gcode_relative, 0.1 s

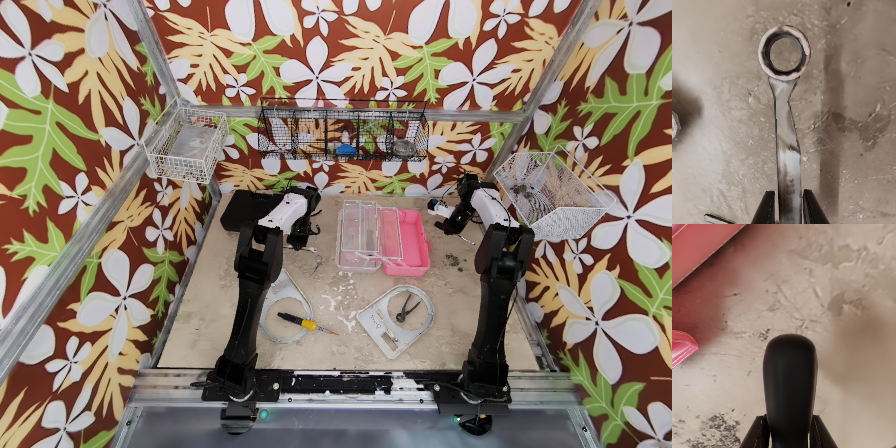R 506 -364 66, 15 3 -99, 77 -63 10, 21. L 433 196 53, -3 17 -99, 99 -14 -6, 18. Camera -127 65 865, 63 -1 -77, 0 -100 1

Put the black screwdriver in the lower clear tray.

T1 G91 G1 X-3.5 Y23.5 Z14.9 A1.7 B-0.6 C-5.3 S0.0
T2 G91 G1 X-20.1 Y-13.3 Z11.0 A-0.4 B-0.1 C-5.4 S0.0
